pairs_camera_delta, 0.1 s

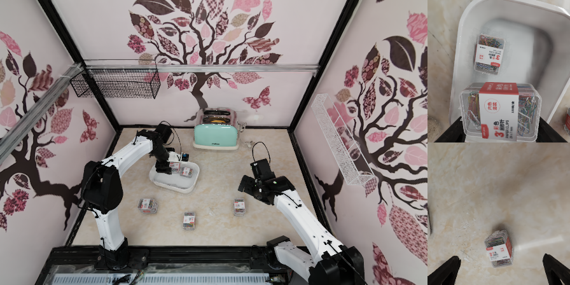R 164 209 799, -12 29 95, 91 42 -1, 93. L -213 116 909, 17 56 81, -4 83 -56, 69. Camera 890, 0 -64 -77

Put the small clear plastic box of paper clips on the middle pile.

R: position x=+0 y=+0 z=+0 rotation rx=+0.0 ry=+0.0 rz=+0.0 grip=+1 | L: position x=+22 y=+56 z=-60 rotation rx=+0.4 ry=-2.5 rz=-3.0 grip=-19
